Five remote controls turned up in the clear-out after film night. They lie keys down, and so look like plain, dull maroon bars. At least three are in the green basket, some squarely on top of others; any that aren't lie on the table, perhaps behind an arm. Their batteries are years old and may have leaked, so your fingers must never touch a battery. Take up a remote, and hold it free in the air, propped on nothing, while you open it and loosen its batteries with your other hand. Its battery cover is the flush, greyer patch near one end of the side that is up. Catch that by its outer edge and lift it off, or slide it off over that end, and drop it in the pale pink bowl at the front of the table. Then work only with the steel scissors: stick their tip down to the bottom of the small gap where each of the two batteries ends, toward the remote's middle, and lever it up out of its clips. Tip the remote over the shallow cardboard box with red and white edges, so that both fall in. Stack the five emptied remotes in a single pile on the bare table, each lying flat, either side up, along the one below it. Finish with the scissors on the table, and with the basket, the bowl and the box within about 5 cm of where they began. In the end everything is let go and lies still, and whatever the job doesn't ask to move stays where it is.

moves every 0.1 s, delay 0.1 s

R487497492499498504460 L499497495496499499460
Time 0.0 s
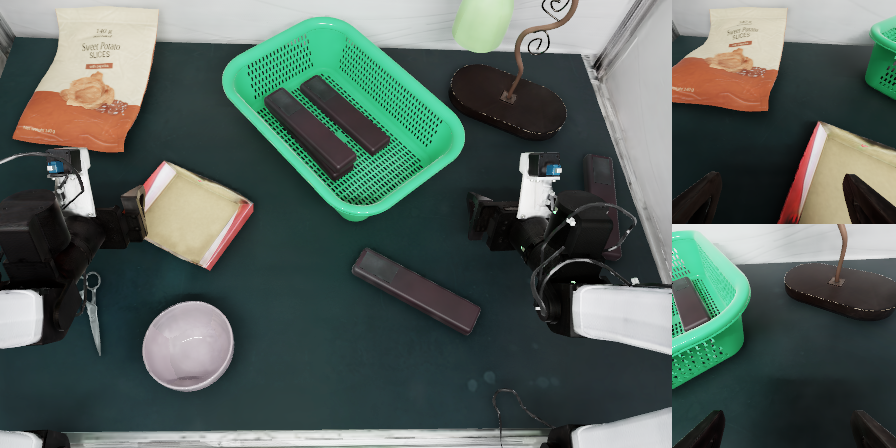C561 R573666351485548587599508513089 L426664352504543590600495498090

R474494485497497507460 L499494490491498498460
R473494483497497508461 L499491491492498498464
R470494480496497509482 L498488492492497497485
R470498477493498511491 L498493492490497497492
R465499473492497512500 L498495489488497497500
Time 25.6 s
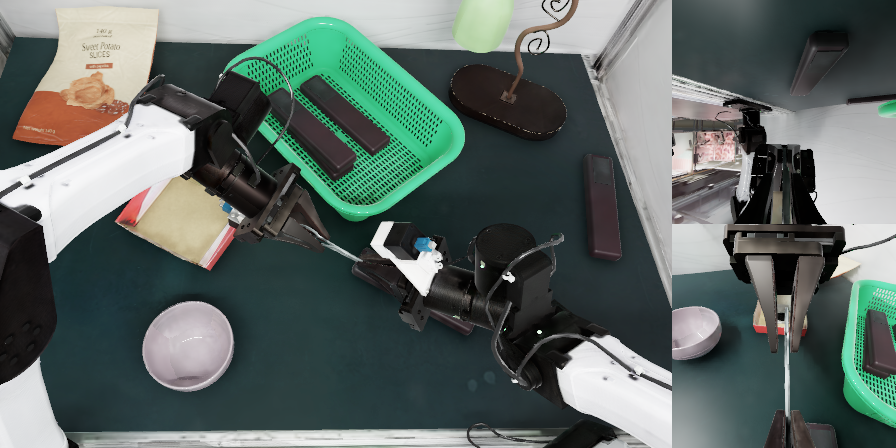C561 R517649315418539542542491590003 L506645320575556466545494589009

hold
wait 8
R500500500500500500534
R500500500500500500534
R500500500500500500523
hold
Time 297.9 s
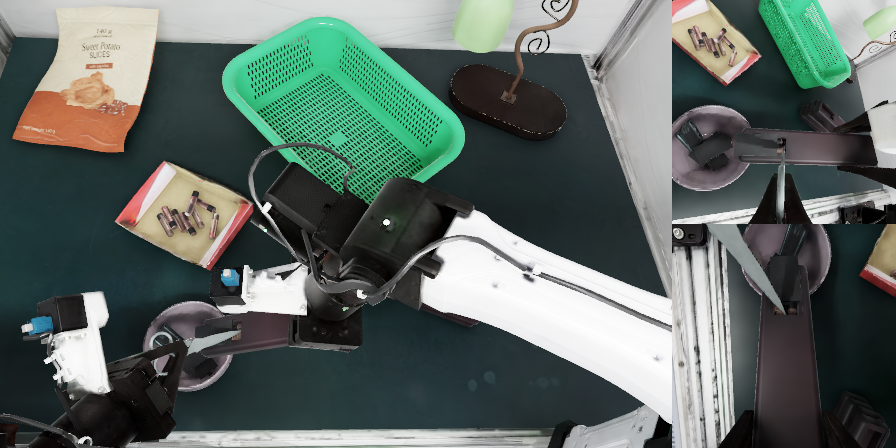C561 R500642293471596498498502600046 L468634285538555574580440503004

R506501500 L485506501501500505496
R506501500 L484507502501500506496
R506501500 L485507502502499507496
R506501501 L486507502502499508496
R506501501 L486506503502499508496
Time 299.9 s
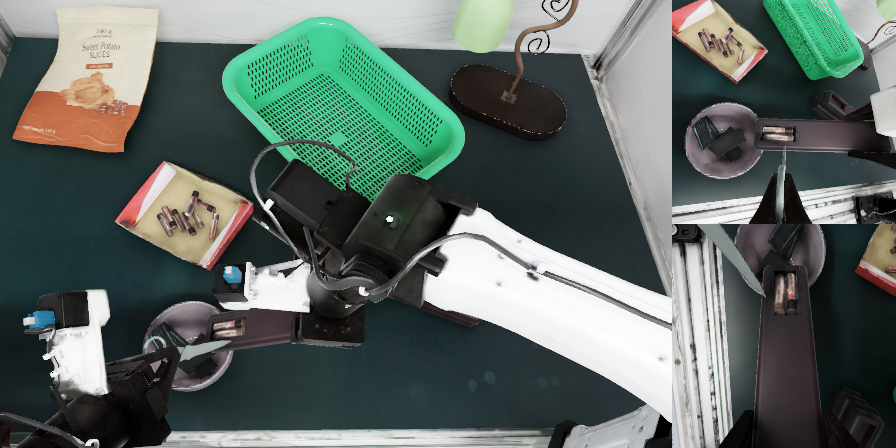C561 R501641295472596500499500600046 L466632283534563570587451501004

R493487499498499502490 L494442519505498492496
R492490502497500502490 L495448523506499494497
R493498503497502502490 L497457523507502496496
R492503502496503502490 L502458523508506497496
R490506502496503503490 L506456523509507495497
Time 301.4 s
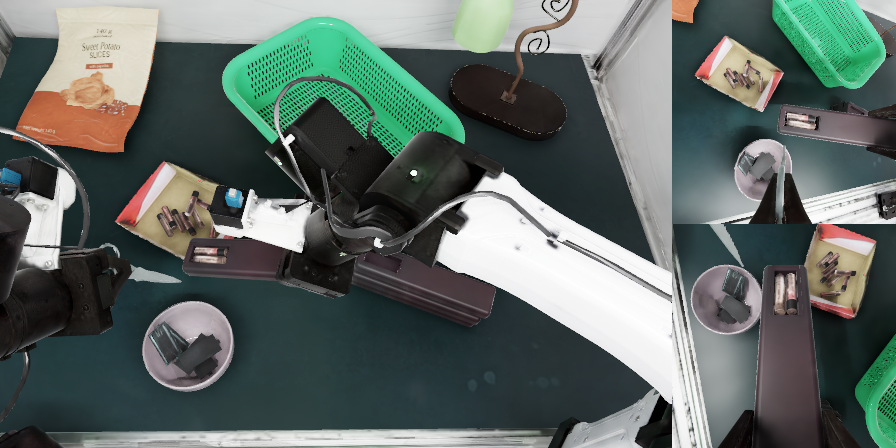C561 R496633308459590512516494599046 L454620301530575559594466495004

R469536527498510513490 L504467561523518506497
R469533524498508513490 L503466558524516506497
R468533524499509515490 L502470559525516507497
R469534524500510517490 L502474560525516509497
R472532521500508515490 L500471556526513508497
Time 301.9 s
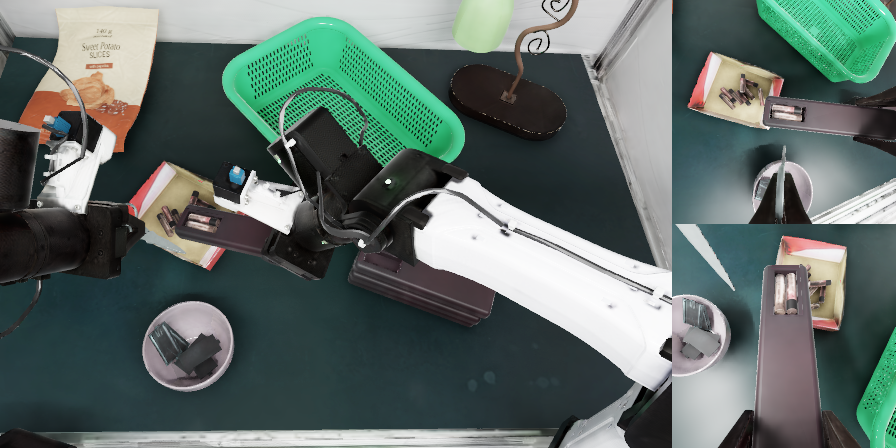C561 R491642319452585520530494595046 L454626315535579551594473478004

R473534520501510516490 L503477556526514510497
R473534519502511518490 L505481555526514511497
R477528514502508515490 L504480550525510509497
R479527512501506512490 L502485544523506507497
R480522511502503510490 L500488539522503505497
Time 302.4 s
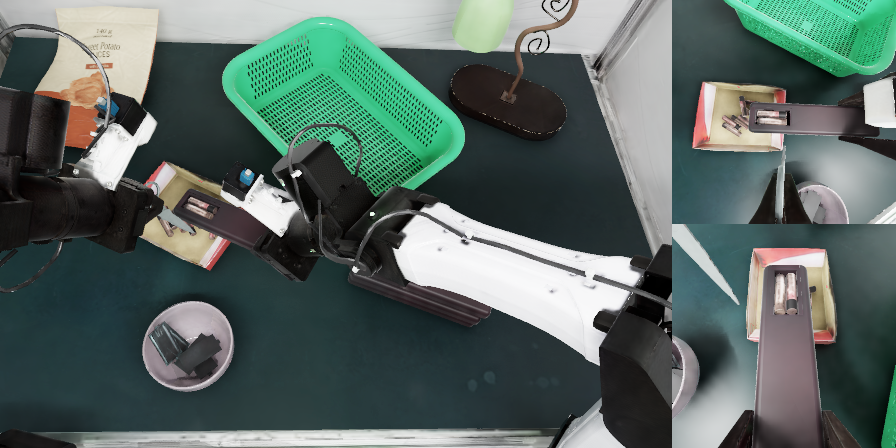C561 R486655326444577530545498589046 L456633326537579549589486456004

R483523509502502508490 L499491536520501504497
R486526505500501506490 L498491536519500503497
R489526503500500505490 L498486536519499502497
R490522500499500504490 L498481535519498502497
R491518499499499504490 L499479532518497501497
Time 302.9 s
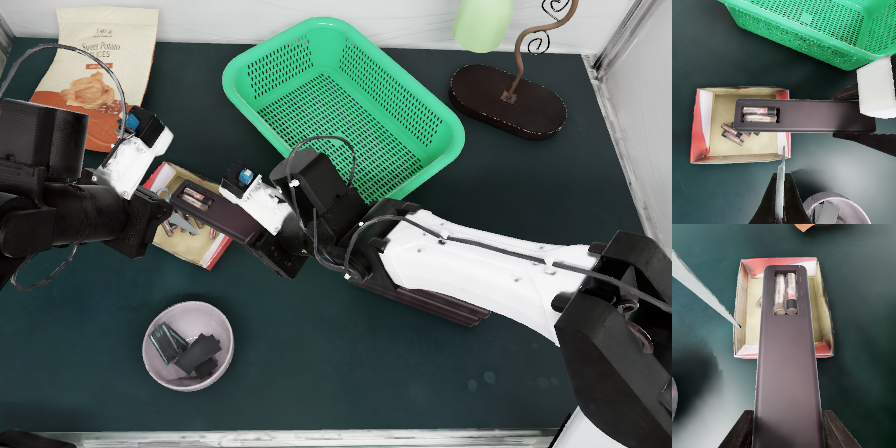C561 R483660330440573534548499588046 L456640329537579549586490450004

R492514497499499503490 L499479530518497500497
R492514496499499503490 L499481528517496500497
R494515495498499502490 L499481527517496501497
R494516495498498502490 L500479528517496500497
R494514494 L499476529518496500497
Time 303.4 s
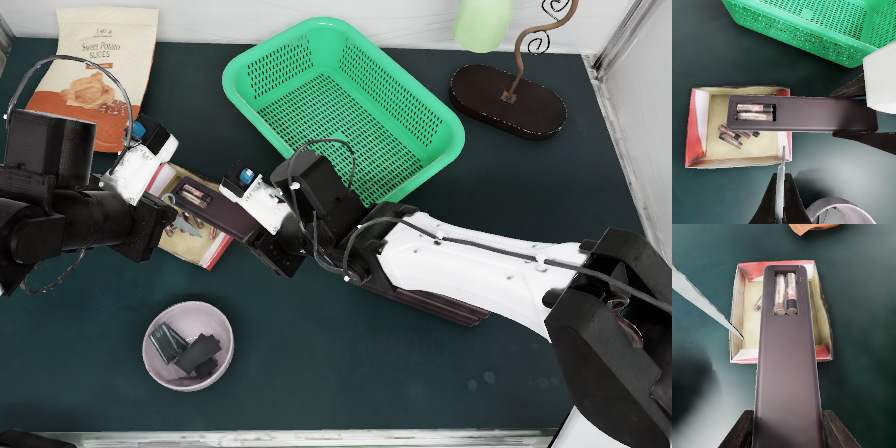C561 R482661331439571535549499587046 L457643329537579549586491450004

R494507495 L498474529517495500497
R495500497 L498472529517495500497
R496496499 L498471529517495500497
R497497498 L497471528517495500497
R499499498 L497471528517495500497
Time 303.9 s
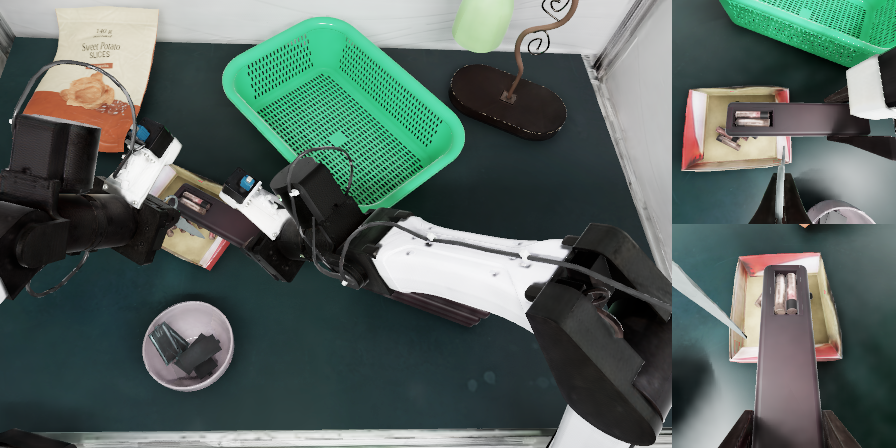C561 R481664331438571534548501588046 L457644329537579549586491449004

L498472526516495500497
L499474522514496499497
L500477518511498499497
L501478516510499498497
R500501498 L502480514509499498497
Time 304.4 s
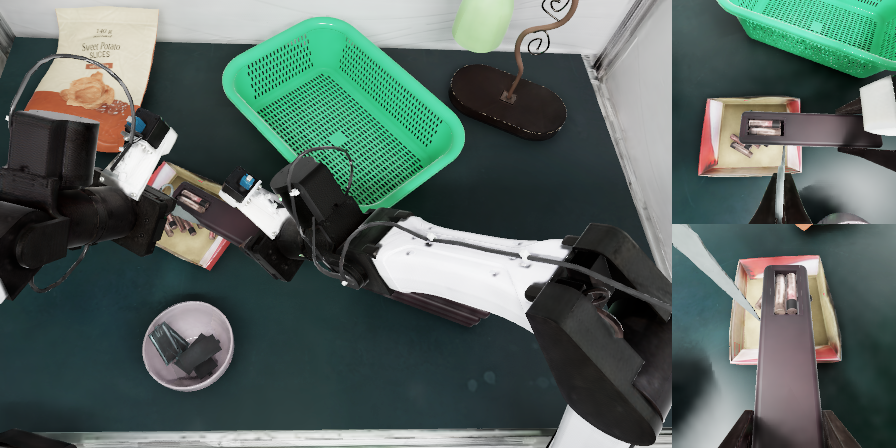C561 R481664331438570534549501587046 L456642333533576556588497452004

R500501496 L503483512508500498497
R500501495 L503489508506500498497
R501501498
R502500501 L499509495496500500497
R503500502 L499511493495501501497
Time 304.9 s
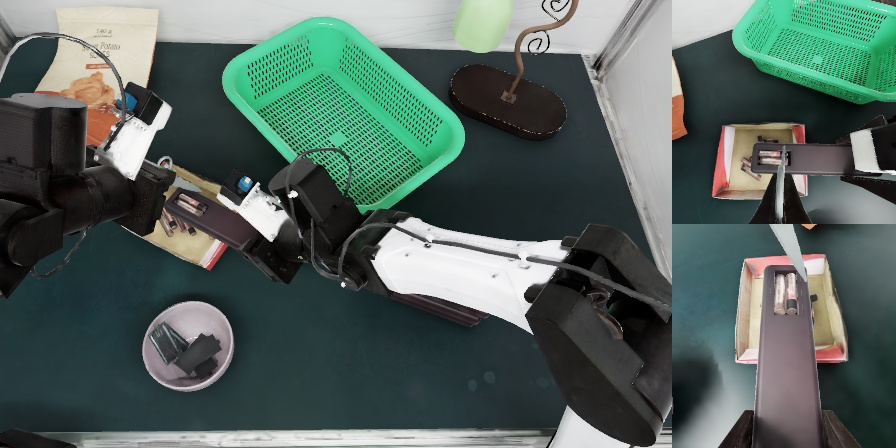C561 R480664330437571532548502588046 L457634338535568565588500452004

R502499503 L499512493495501501497
R502499503 L500511493495501501497
R502499503 L500510494495501501497
R501499503 L500509495496501501497
R501499502 L500508496
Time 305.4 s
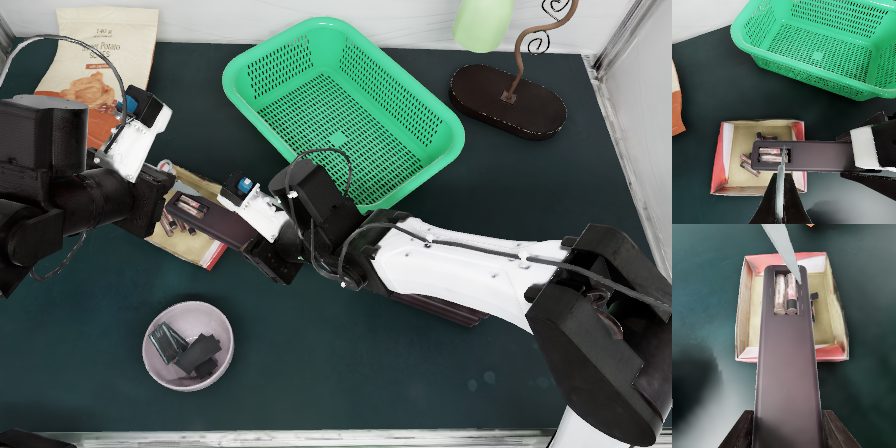C561 R480664330438571532547502588046 L457636337535569563588500452004

R501499502 L500506498
L501504499
hold
hold
hold
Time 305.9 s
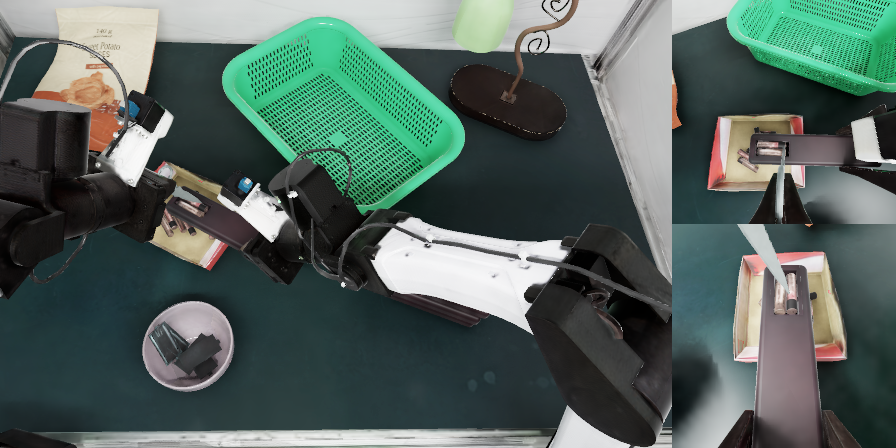C561 R481665330438571533548501588046 L456637336535571562588499452004

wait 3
L498503501
L497507501500500499497
L497509502
L497506503
L498503505
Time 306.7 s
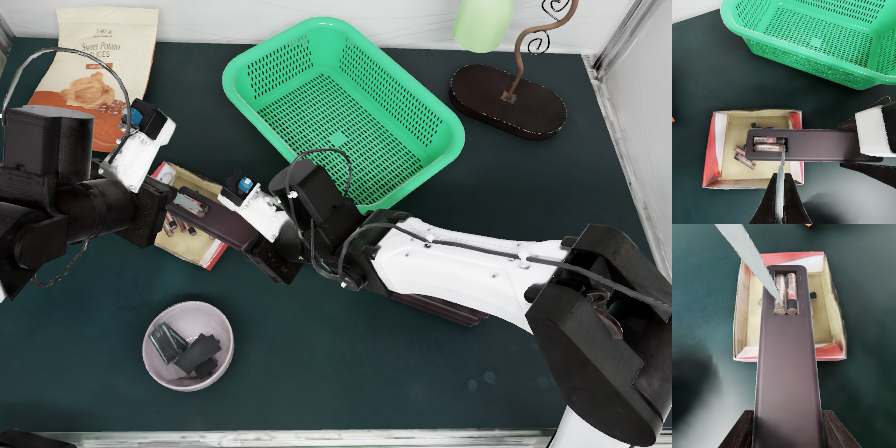C561 R481665330438571533548501588046 L456640335535572560587498451004

L499503505503499499497
L499503504
L499502504
R499498500 L499502504
R499498500 L499501504
